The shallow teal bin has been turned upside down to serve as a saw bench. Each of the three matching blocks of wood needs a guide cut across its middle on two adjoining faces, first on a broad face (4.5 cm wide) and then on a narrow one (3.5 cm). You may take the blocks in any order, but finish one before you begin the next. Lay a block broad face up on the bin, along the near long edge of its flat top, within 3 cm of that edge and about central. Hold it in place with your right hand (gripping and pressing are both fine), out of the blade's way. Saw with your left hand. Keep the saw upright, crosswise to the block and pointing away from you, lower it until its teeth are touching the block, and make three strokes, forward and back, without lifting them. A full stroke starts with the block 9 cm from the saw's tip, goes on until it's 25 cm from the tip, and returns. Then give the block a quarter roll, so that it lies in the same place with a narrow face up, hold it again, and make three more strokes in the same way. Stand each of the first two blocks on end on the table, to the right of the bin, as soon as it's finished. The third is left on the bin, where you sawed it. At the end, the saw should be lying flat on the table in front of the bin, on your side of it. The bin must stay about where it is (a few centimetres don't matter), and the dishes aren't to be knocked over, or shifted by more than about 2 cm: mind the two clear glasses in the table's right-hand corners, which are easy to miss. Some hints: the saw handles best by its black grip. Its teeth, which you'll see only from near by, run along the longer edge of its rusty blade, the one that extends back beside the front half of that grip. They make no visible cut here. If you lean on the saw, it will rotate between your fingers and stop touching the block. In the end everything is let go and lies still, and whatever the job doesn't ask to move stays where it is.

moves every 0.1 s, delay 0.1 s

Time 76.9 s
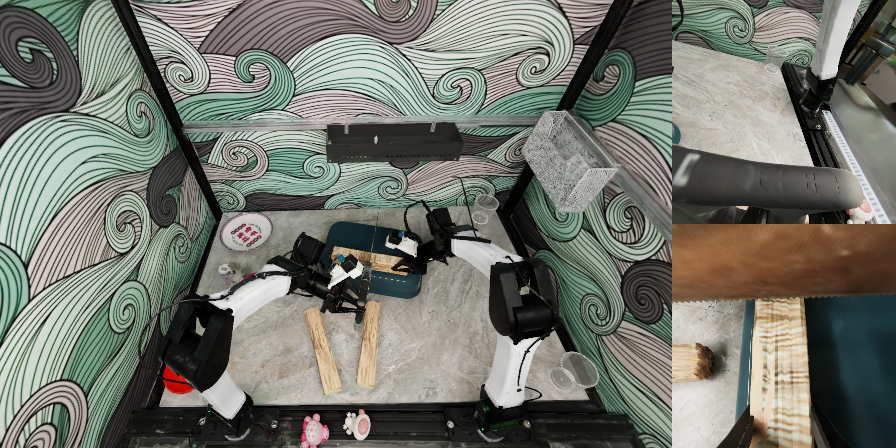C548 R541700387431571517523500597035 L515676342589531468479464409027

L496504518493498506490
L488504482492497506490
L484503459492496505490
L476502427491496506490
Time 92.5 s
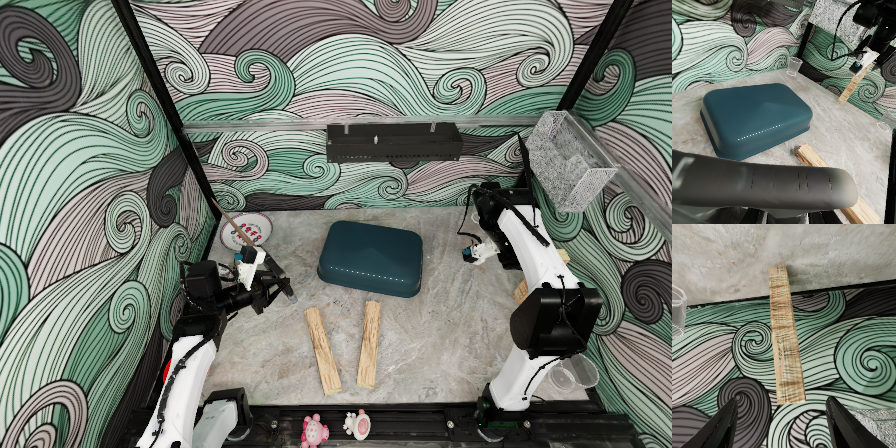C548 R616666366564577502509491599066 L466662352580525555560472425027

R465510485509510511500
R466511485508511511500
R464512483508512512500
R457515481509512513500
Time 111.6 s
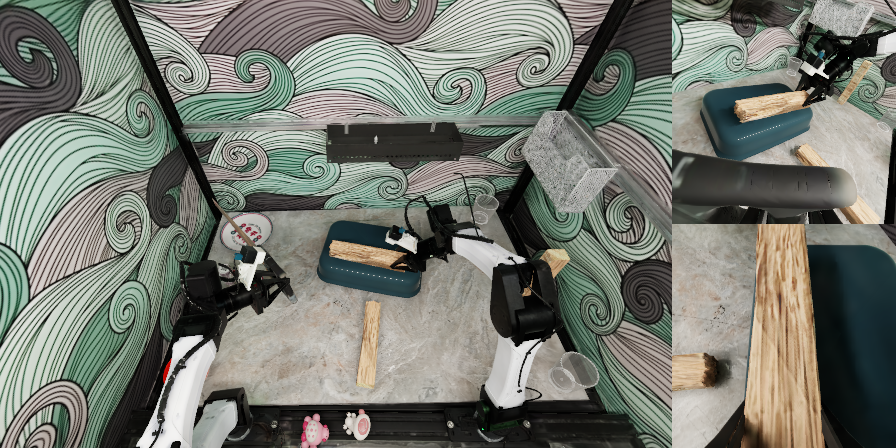C548 R539695387429568517524500597045 L466662352580525555560472425027

R503524501500501495490 L522501477501515501490
R505522500500501495490 L520501478501514501490
R505518500500501495490 L527502470501519501490
R504513499501501496490 L529501465501521501490
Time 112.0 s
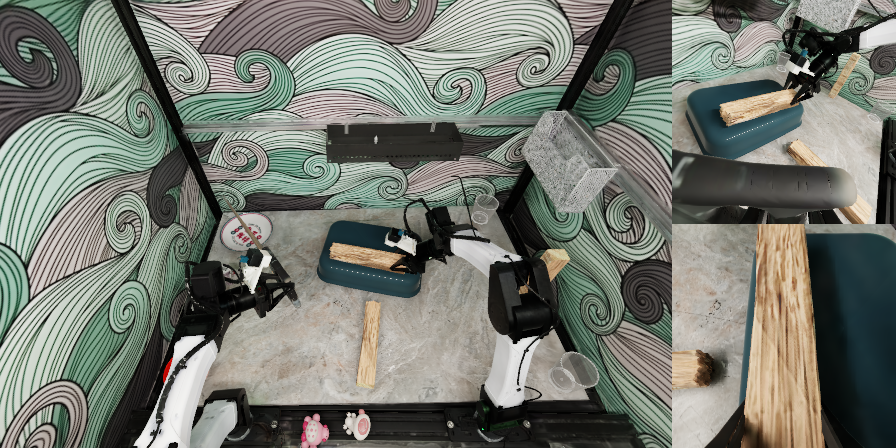C548 R540699387430569517524501597045 L470663349584526548554473420027

R504510500501501497490 L523499471502517501490
R504509499501501497490 L526497467502520501490
R504509499501501497490 L527496465503521501490
R503508499501501497490 L532496461503524501490
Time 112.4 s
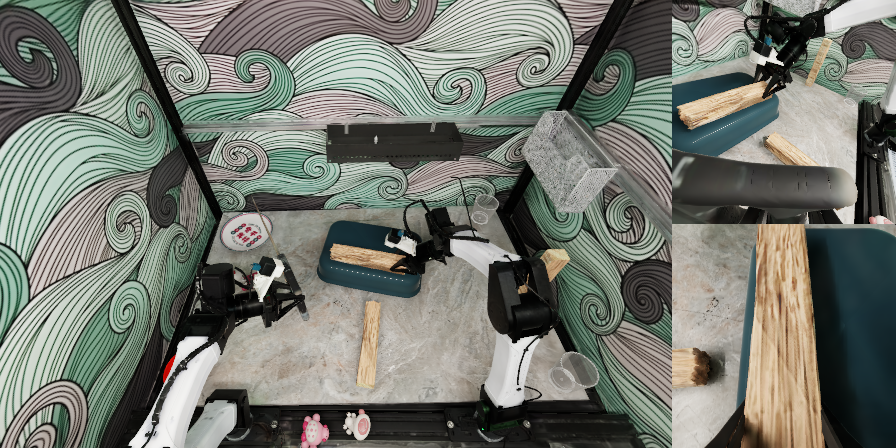C548 R540701387431570517524501597045 L478665341591528532539475411027

R502504500 L535495458503526501490
L524493469502519500490
L523493470502519500490
L525494470501520500490
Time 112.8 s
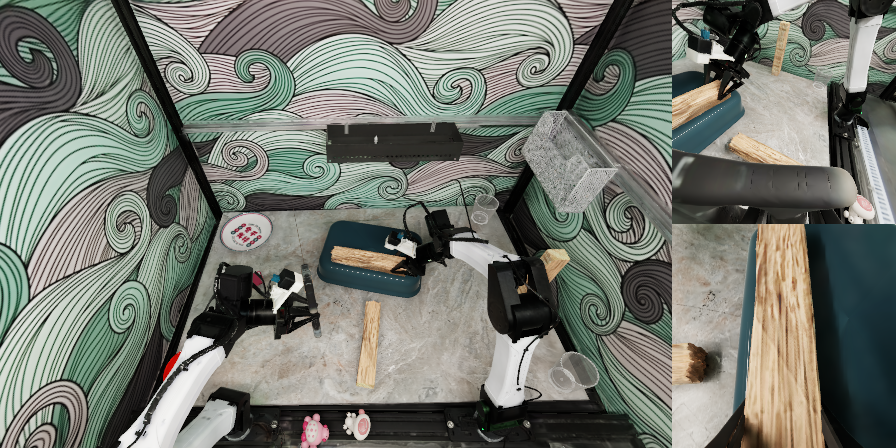C548 R540702387431571518524499597045 L487665331595529513519479404027

L521496476500516500490
L523496472500518501490
L524497470500519501490
L519496476500515501490
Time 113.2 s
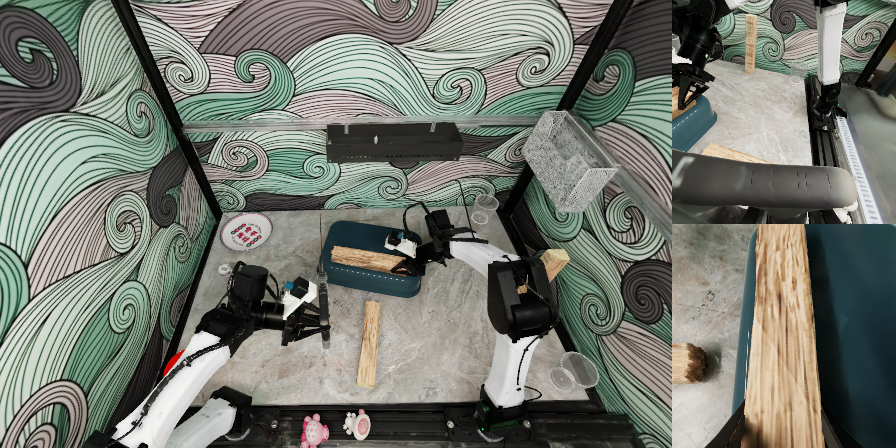C548 R540702387431571518524499597045 L493665324596530498504480402027

L520498473499515501490
L517499475497513501490
L518499476497513502490
L514497482497511501490
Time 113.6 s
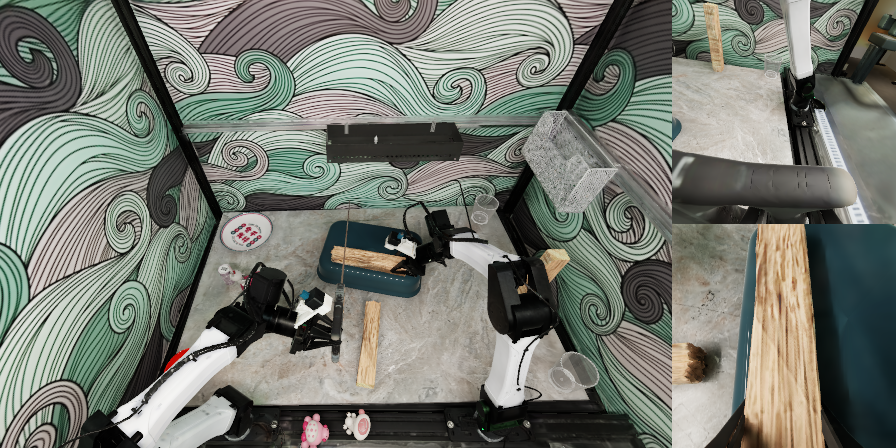C548 R540702387432571518524499597045 L500667314593531480486478403027

L508498486496506501490
L503500487495504501490
L501502487494503501490
L501503485493503501490
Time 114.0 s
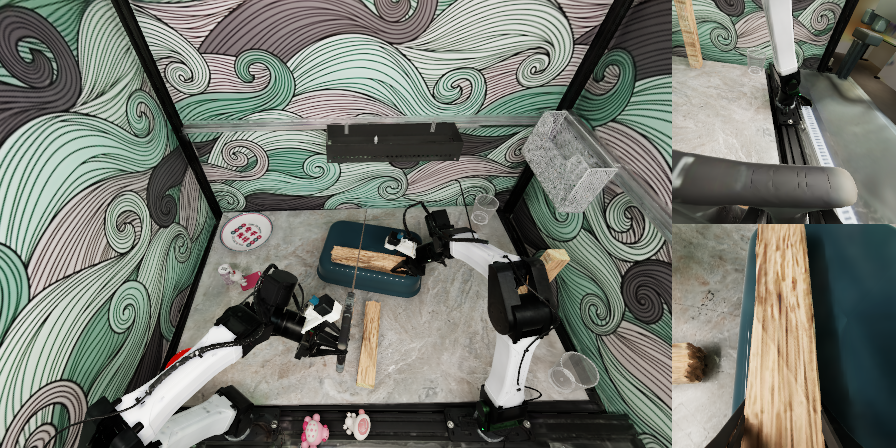C548 R540702387432571518524498597045 L502667311591532475482476405027

L500505485493503501490
L499507485492503502490
L499508485492503502490
L499508485492503502490
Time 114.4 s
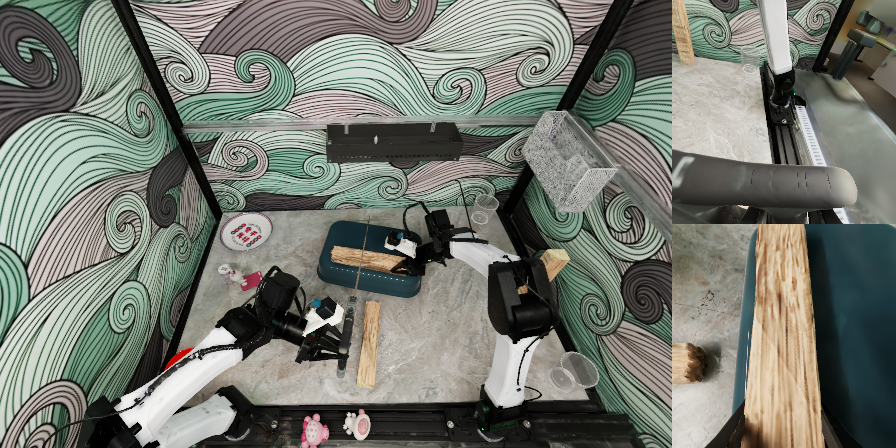C548 R540702387432571518524498597045 L503668309591532472481472406027

L499508486493503502490
L498506488494502501490
L498503491496502500490
L498503491496502500490
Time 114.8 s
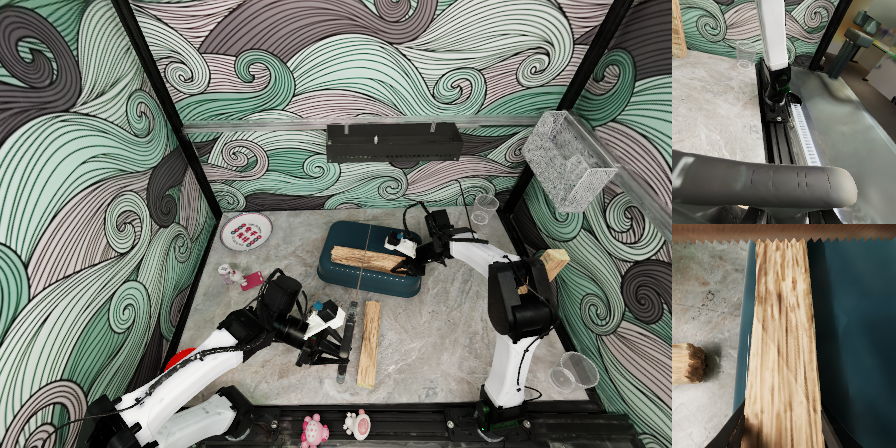C548 R540702387432571518524499597045 L503669307590532470480469407027

L498502492497502500490
L498502492496502500490
L498502492496502500490
L499501494497502500490
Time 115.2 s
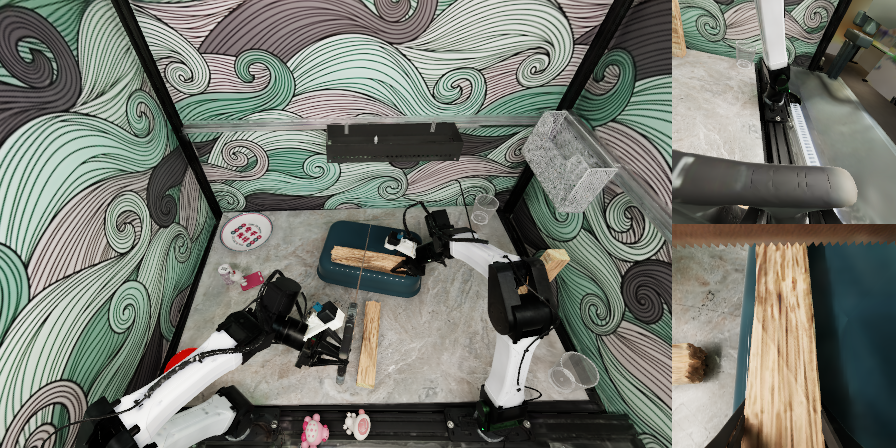C548 R540702387432571518524499597045 L503670307590532470480468407027

L500500495
L500499497
L500499498
hold
